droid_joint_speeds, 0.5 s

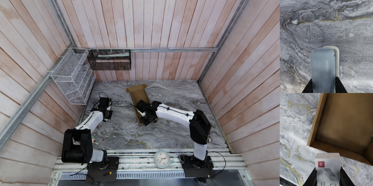R joints 53 111 88 -57 4 15, 252 14 92, 15 11 -98, 61 -79 1, 34. L joints -2 81 47 -28 -13 12, 327 331 78, 46 21 -87, -13 -95 -29, 33. Camera -121 61 878, 64 0 -77, -1 -100 -1

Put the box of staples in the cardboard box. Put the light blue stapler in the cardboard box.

[-0.28, 0.31, 0.40, -0.06, 0.01, 0.02, 0.76, -0.39, -0.20, -0.01, -0.38, -0.23, -0.74, 0.82]
